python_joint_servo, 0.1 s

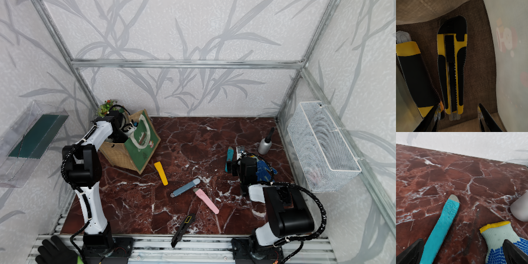R joints 9 88 24 35 7 -4, 383 -270 81, 87 0 -48, 7 -99 13, 95. L joints 3 124 102 -62 14 33, 446 287 81, 12 -25 -96, -53 -84 15, 44. Camera -120 -62 929, 63 0 -78, 1 -100 0
right.servo_j([0.152, 1.539, 0.418, 0.614, 0.129, -0.073])
right.gripper.move(0.095)
left.servo_j([0.060, 2.160, 1.786, -1.074, 0.253, 0.583])
left.gripper.move(0.044)

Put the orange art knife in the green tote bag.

left.servo_j([0.061, 2.167, 1.794, -1.094, 0.255, 0.580])
